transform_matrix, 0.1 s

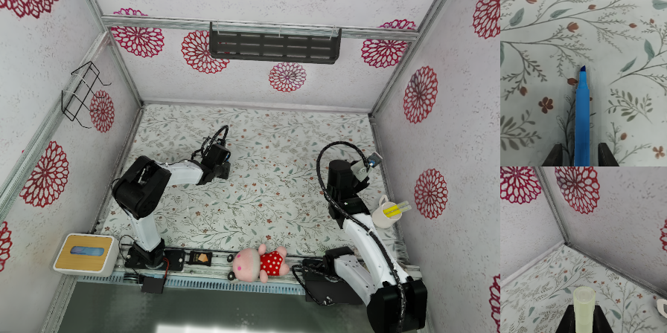R 290 -365 253, 75 -62 -24, -66 -71 -25, 15. L 381 118 44, 62 -12 -78, -18 -98 0, 29. Camera -193 -28 983, 53 3 -85, 6 -100 1
right matrix: 0.016 -0.661 0.751 0.290 -0.347 -0.708 -0.615 -0.365 0.938 -0.251 -0.241 0.253; gripper: 0.015
left matrix: 0.764 -0.180 0.619 0.381 -0.137 -0.984 -0.117 0.118 0.630 0.004 -0.777 0.044; gripper: 0.029

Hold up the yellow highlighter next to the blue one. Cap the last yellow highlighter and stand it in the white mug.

right matrix: 0.147 -0.833 0.533 0.246 -0.189 -0.553 -0.812 -0.437 0.971 0.018 -0.239 0.251; gripper: 0.000
left matrix: 0.766 -0.188 0.615 0.381 -0.152 -0.982 -0.112 0.119 0.625 -0.008 -0.781 0.044; gripper: 0.030
